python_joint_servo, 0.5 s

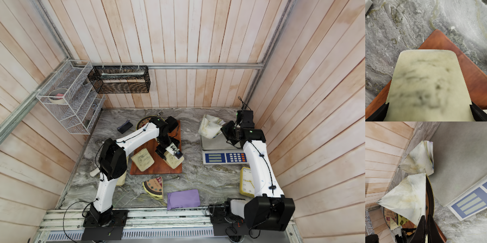R joints -4 73 72 -49 -12 52, 343 -296 243, 63 17 -75, -57 -55 -61, 1. L joints -40 125 111 -73 16 96, 301 -9 93, -15 -23 -96, -69 72 -6, 87. Camera -114 -66 890, 63 -2 -77, -2 -100 0
right.servo_j([-0.077, 1.273, 1.257, -0.854, -0.217, 0.910])
right.gripper.move(0.001)
left.servo_j([-0.698, 2.187, 1.932, -1.276, 0.271, 1.677])
left.gripper.move(0.087)

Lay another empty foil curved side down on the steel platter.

right.servo_j([-0.182, 1.107, 0.968, -0.604, 0.186, 1.473])
right.gripper.move(0.000)
left.servo_j([-0.696, 2.188, 1.910, -1.325, 0.273, 1.674])
left.gripper.move(0.095)
